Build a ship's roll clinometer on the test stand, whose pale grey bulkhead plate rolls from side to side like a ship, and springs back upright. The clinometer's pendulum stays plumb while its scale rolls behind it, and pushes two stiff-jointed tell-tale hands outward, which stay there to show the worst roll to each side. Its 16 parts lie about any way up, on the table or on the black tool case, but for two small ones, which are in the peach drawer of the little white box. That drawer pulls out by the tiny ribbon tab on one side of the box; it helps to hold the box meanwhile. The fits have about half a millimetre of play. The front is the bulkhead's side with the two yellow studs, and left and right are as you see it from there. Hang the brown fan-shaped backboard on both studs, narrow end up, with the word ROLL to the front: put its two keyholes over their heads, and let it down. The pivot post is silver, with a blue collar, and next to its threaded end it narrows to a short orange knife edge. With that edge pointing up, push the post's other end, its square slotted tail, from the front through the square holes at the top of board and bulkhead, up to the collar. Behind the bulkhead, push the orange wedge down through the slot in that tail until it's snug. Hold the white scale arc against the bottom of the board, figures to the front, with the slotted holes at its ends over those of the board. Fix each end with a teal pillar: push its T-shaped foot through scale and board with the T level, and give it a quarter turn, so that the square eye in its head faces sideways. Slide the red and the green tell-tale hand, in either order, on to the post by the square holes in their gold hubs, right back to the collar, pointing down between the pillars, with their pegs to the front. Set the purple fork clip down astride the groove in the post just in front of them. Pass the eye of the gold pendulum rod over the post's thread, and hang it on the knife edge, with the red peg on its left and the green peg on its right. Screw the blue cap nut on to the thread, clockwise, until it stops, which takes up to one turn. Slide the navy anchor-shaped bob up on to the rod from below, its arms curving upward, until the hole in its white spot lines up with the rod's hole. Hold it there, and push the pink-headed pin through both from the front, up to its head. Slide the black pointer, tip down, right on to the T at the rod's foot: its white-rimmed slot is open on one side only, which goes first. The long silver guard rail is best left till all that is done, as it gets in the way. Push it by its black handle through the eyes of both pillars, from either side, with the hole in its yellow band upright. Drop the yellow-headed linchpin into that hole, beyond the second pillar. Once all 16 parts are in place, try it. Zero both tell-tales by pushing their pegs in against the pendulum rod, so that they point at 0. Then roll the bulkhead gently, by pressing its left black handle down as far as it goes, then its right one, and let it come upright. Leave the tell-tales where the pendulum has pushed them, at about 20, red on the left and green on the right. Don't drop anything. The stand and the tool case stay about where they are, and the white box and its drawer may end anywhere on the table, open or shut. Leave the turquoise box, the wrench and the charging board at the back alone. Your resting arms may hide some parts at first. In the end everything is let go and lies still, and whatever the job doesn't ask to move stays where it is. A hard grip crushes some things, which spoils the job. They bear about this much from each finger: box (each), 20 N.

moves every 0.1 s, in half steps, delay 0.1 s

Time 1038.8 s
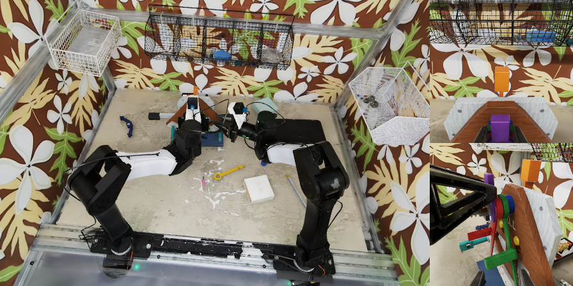C556 R504671394409502542542501591031 L485657399500501600600501500024

R488520479502490476500 L498486470
R486526471503484466500 L496486452
R485520465505480459500 L495488442502508494500
R483504459511476457500 L491488445503514492500
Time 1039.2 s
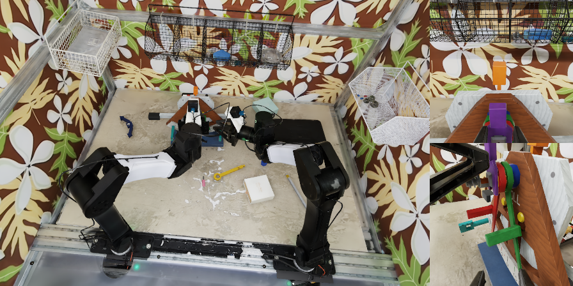C556 R504680392410518539539499592031 L486658394503501600600502497024

R482494453513474457500 L483496463501526490500
R486500449512472453500 L486504477501538488500
R496510450508472451500 L497506486501548486500
R506518453506472449500 L501506490501554484500
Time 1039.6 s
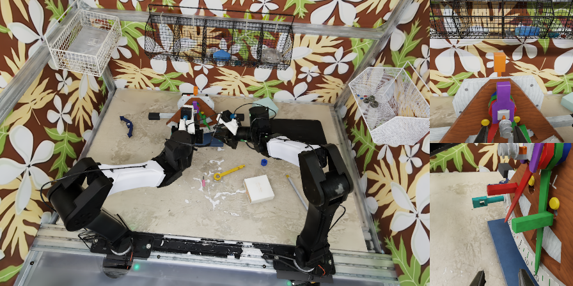C556 R502683387412537529527489596031 L482660389515502599599500485024

R514520453506472447500 L511502485501560484500
R518520450504472448500 L514500481503564482500
R518520448504472450500 L511502483501566482505
R518524450502474450500 L505508484501568482505
